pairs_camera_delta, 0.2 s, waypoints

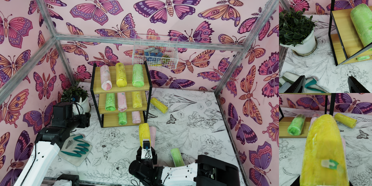R 32 286 800, -4 -49 87, 100 -5 2, 43. L -293 112 762, 3 -15 99, 100 7 -2, 67. Camera 882, 3 -67 -75

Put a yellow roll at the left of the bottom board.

R: position x=-65 y=+6 z=+10 rotation rx=-3.0 ry=-1.7 rz=-6.9 grip=-20 | L: position x=+1 y=-1 z=-3 rotation rx=+0.2 ry=+0.4 rz=+0.3 grip=+1
